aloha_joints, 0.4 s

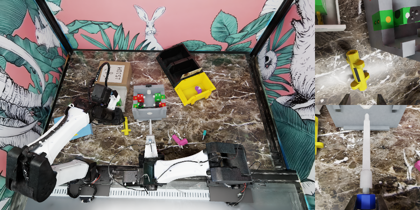R joints 94 109 68 -48 50 88, 108 38 72, 76 6 -65, 7 -100 0, 21. L joints -17 71 47 -48 14 -16, 232 187 103, 20 -34 -92, -11 -94 32, 31. Camera -97 6 875, 47 1 -88, 2 -100 0
[-0.289, 1.243, 0.828, -0.832, 0.248, -0.282, 0.34, 1.640, 1.902, 1.192, -0.830, 0.866, 1.540, 0.22]

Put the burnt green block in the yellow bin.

[-0.350, 1.401, 1.143, -1.109, 0.207, 0.061, 0.34, 1.640, 1.902, 1.192, -0.830, 0.866, 1.540, 0.00]
